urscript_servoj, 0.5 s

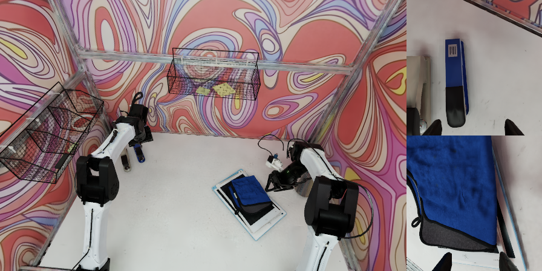R joints -6 121 99 -77 -24 -27, 377 -284 90, -9 41 -91, 29 -86 -42, 45. L joints -3 133 124 -53 -13 -26, 563 318 129, 46 20 -86, 45 -90 3, 56. Camera -86 -20 856, 70 4 -71, 8 -100 2
servoj([-0.1119, 2.1115, 1.7354, -1.3462, -0.4105, -0.4780]) # right
rq_move(129) # right
servoj([-0.0540, 2.3169, 2.1632, -0.9205, -0.2298, -0.4474]) # left
rq_move(98) # left

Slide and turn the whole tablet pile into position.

servoj([-0.0865, 1.6979, 1.2174, -0.9169, -0.3193, 0.0616]) # right
rq_move(127) # right
servoj([-0.2289, 2.2021, 1.9129, -0.7611, 0.0689, -0.3192]) # left
rq_move(112) # left
